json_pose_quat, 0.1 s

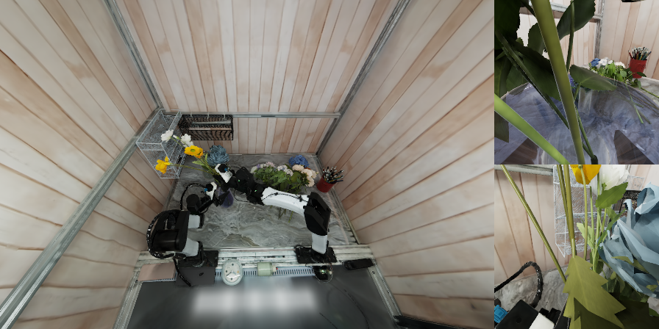R 322 207 297, 49 86 -11, 87 -49 7, 10. L 318 182 168, 66 -75 -1, -75 -66 2, 70. Camera -110 63 897, 64 -2 -77, -3 -100 1
{"right": {"position": [0.322, 0.207, 0.297], "rotation": [0.317, -0.630, -0.396, -0.588], "gripper": 0.010}, "left": {"position": [0.318, 0.182, 0.168], "rotation": [0.297, 0.648, -0.290, 0.638], "gripper": 0.070}}

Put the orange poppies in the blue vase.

{"right": {"position": [0.326, 0.213, 0.282], "rotation": [0.336, -0.626, -0.389, -0.587], "gripper": 0.000}, "left": {"gripper": 0.029}}
